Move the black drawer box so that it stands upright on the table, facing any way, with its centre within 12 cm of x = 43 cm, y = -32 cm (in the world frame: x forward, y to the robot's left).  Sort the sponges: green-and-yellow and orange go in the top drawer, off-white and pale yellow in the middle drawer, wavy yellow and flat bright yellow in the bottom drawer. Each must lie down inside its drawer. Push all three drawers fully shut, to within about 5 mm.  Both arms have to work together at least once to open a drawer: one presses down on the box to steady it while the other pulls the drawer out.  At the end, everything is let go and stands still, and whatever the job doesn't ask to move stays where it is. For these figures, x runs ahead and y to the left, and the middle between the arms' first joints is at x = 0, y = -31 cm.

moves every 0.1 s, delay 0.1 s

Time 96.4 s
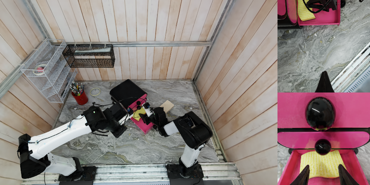C550 R501704376436536568573501568052 L475675327526593524568500426000

R484488516504501503495
R491493509
R495494504500501502494
R495494504500501502494
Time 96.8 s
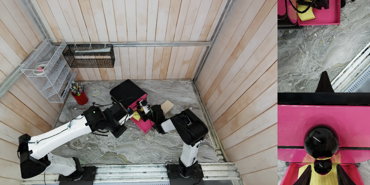C550 R498703379436533569573500568045 L475675327526593524568500426000

R495494504500501502494
R496494504500501502494
R496496503500501501494
R498499501500501501494
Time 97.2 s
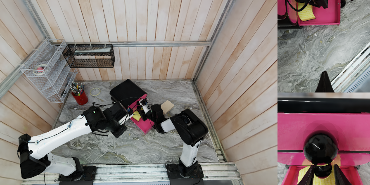C550 R498701380435531570573500568036 L475675327526593524568500426000

R499500500500501500494
R500501500500501500494
R500501500500500500494
R501501501500500500494
